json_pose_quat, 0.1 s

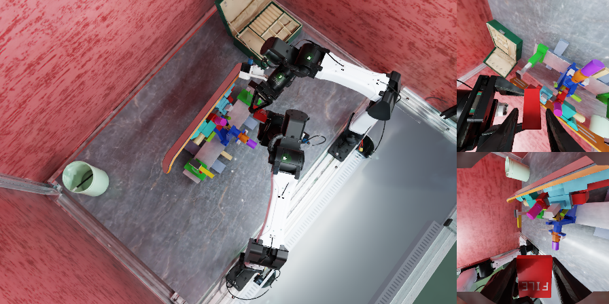R 315 -78 277, 9 81 -57, 9 -58 -81, 49. L 263 -68 285, 63 -36 -69, -19 79 -58, 39. Camera 149 255 1323, 13 -16 -98, -77 -64 0
{"right": {"position": [0.315, -0.078, 0.277], "rotation": [0.458, -0.887, -0.017, -0.060], "gripper": 0.049}, "left": {"position": [0.263, -0.068, 0.285], "rotation": [0.294, -0.189, 0.900, -0.262], "gripper": 0.039}}

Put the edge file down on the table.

{"right": {"rotation": [0.458, -0.886, -0.017, -0.061], "gripper": 0.008}, "left": {"rotation": [0.294, -0.188, 0.900, -0.262], "gripper": 0.035}}
